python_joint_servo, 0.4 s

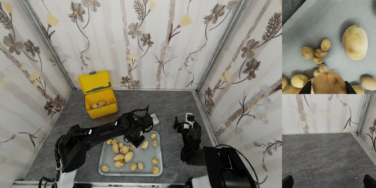R joints -2 87 12 67 4 0, 366 -327 131, 98 -10 -15, -10 -100 1, 95. L joints -54 118 97 -68 0 -17, 233 -16 80, 1 1 -100, -63 -78 -2, 44. Camera -44 -50 803, 68 0 -73, 1 -100 1
right.servo_j([-0.034, 1.524, 0.209, 1.170, 0.064, -0.002])
right.gripper.move(0.095)
left.servo_j([-0.945, 2.059, 1.685, -1.190, 0.008, -0.292])
left.gripper.move(0.044)

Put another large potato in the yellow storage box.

left.servo_j([-0.774, 1.928, 1.690, -1.241, -0.042, -0.196])
left.gripper.move(0.040)
